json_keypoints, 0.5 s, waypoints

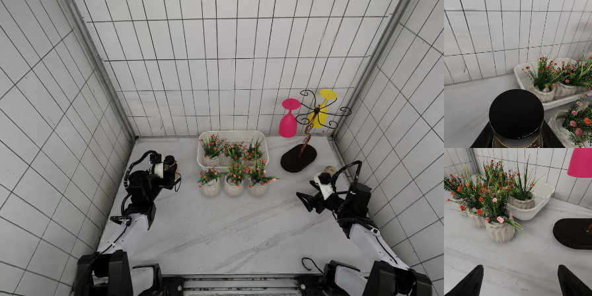R 303 -263 160, 73 59 -34, 62 -79 -3, 79. L 382 268 217, 93 -30 -20, -30 -95 4, 40. Camera -129 53 905, 66 1 -75, 0 -100 -2
{"right": {"points": [214.7, -333.9, 201.0, 272.1, -224.4, 161.6, 333.3, -302.2, 159.0]}, "left": {"points": [270.6, 304.6, 241.9, 373.3, 239.7, 218.4, 391.5, 297.3, 216.3]}}

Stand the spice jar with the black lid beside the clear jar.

{"right": {"points": [214.8, -258.8, 232.9, 210.4, -134.5, 196.1, 301.9, -170.8, 194.4]}, "left": {"points": [217.4, 264.8, 253.7, 275.6, 161.0, 235.3, 292.1, 172.2, 234.9]}}
